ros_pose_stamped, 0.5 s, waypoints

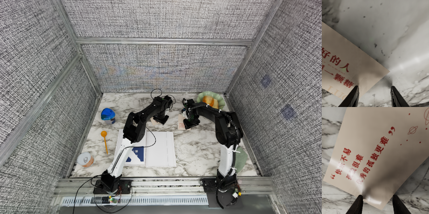R 376 -177 20, 5 5 -100, 40 -92 -2, 41. L 418 33 19, 6 2 -100, -52 -85 -5, 45. Camera -141 52 868, 64 -2 -77, -2 -100 2
right_pose: {position: {x: 0.3759, y: -0.1766, z: 0.0202}, orientation: {x: -0.978, y: -0.205, z: -0.030, w: 0.018}}
right_gripper: {position: 0.0409}
left_pose: {position: {x: 0.4180, y: 0.0335, z: 0.0193}, orientation: {x: -0.962, y: 0.271, z: -0.028, w: 0.017}}
left_gripper: {position: 0.0449}

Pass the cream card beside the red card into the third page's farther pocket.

right_pose: {position: {x: 0.3787, y: -0.1782, z: 0.0611}, orientation: {x: -0.978, y: -0.205, z: -0.041, w: 0.019}}
right_gripper: {position: 0.0416}
left_pose: {position: {x: 0.4197, y: 0.0311, z: 0.0549}, orientation: {x: -0.963, y: 0.266, z: -0.042, w: 0.012}}
left_gripper: {position: 0.0453}
